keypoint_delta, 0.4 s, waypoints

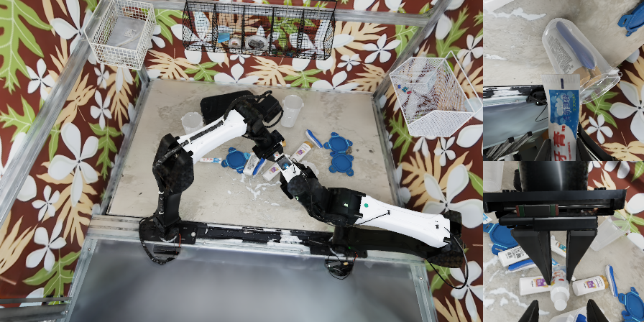R 158 715 355, -26 45 85, 79 -41 46, 39. L 144 752 403, 59 75 -29, 77 -42 49, 18. Camera 944, 1 88 47, 100 -2 0

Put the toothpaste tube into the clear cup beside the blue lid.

R496514512501503496493508495 L500501500497502498504498502
